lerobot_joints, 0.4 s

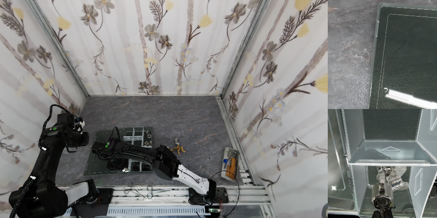R joints 73 141 135 -82 -4 72, 126 162 73, -5 4 -100, 3 -100 -4, 4. L joints 16 67 59 -64 3 5, 238 365 162, 32 5 -95, 16 -99 0, 20. Camera -130 -74 887, 64 0 -77, -1 -100 0
{"right_j1.pos": 73.0, "right_j2.pos": 141.1, "right_j3.pos": 134.8, "right_j4.pos": -81.9, "right_j5.pos": -3.6, "right_j6.pos": 71.6, "right_grip.pos": 4, "left_j1.pos": 16.2, "left_j2.pos": 66.8, "left_j3.pos": 59.2, "left_j4.pos": -63.6, "left_j5.pos": 3.1, "left_j6.pos": 4.7, "left_grip.pos": 22}

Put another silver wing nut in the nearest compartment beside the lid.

{"right_j1.pos": 73.3, "right_j2.pos": 142.6, "right_j3.pos": 134.6, "right_j4.pos": -80.1, "right_j5.pos": -3.5, "right_j6.pos": 72.3, "right_grip.pos": 0, "left_j1.pos": 16.2, "left_j2.pos": 66.8, "left_j3.pos": 59.2, "left_j4.pos": -63.6, "left_j5.pos": 3.1, "left_j6.pos": 4.7, "left_grip.pos": 21}
